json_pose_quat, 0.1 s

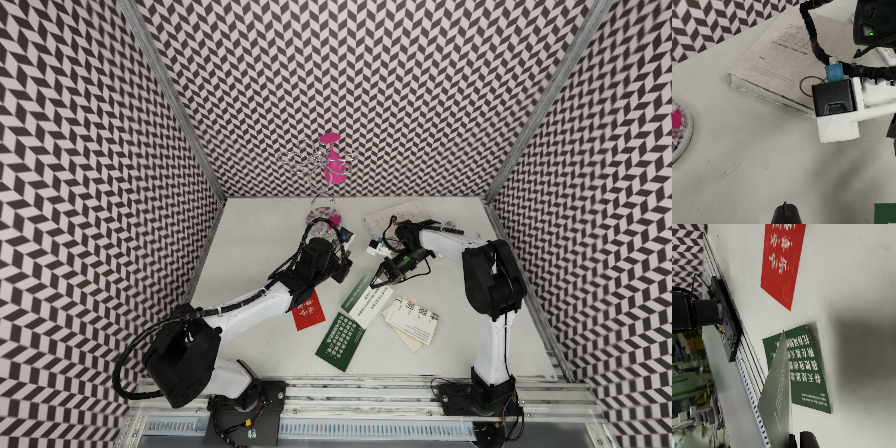R 283 -44 102, -40 76 -51, 33 -40 -85, 1. L 342 40 179, 69 -54 -48, -63 -77 -4, 0. Camera -99 52 871, 63 3 -78, 2 -100 -2
{"right": {"position": [0.283, -0.044, 0.102], "rotation": [0.485, -0.832, -0.253, 0.090], "gripper": 0.001}, "left": {"position": [0.342, 0.040, 0.179], "rotation": [0.155, 0.806, -0.300, 0.487], "gripper": 0.000}}

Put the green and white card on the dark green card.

{"right": {"position": [0.234, 0.004, 0.115], "rotation": [0.499, -0.804, -0.307, 0.104], "gripper": 0.000}, "left": {"position": [0.366, 0.088, 0.240], "rotation": [0.101, 0.818, -0.194, 0.532]}}
